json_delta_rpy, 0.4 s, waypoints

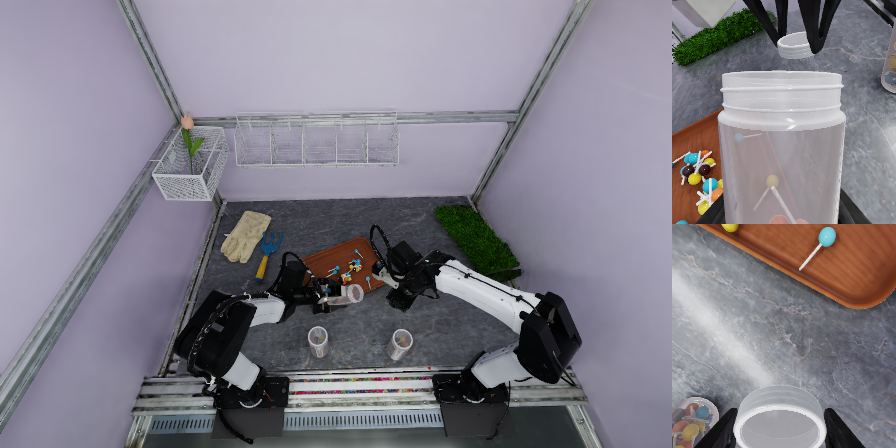R 232 -120 94, 13 14 -98, 78 -63 2, 55. L 246 48 82, 16 -90 -40, -95 -3 -31, 55. Camera -130 74 894, 64 -1 -77, -2 -100 0

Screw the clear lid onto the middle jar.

{"right": {"position": {"x": -5.5, "y": 74.6, "z": 62.5}, "rotation": {"roll": 9.8, "pitch": -23.8, "yaw": 32.7}, "grip": 0.45}, "left": {"position": {"x": -0.2, "y": 0.0, "z": -0.2}, "grip": 0.43}}
